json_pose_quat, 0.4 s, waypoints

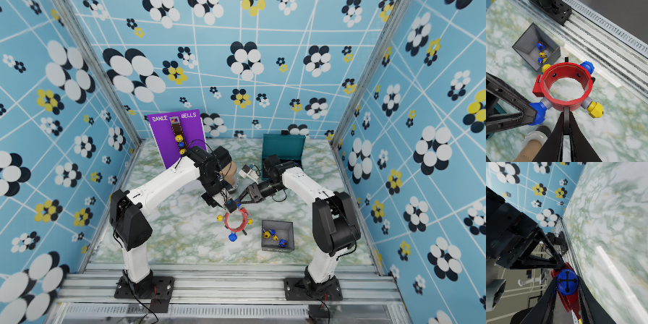R 258 -39 188, -28 88 -37, 44 -22 -87, 29. L 233 11 187, -28 -37 -88, -64 76 -12, 8. Camera -110 -53 880, 63 1 -78, 1 -100 0
{"right": {"position": [0.258, -0.039, 0.188], "rotation": [0.561, -0.781, -0.272, -0.014], "gripper": 0.029}, "left": {"position": [0.233, 0.011, 0.187], "rotation": [0.200, 0.318, -0.917, 0.133], "gripper": 0.008}}

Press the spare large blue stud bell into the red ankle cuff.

{"right": {"position": [0.254, -0.041, 0.182], "rotation": [0.547, -0.790, -0.277, 0.007], "gripper": 0.000}, "left": {"position": [0.242, 0.006, 0.192], "rotation": [0.186, 0.317, -0.917, 0.153], "gripper": 0.000}}
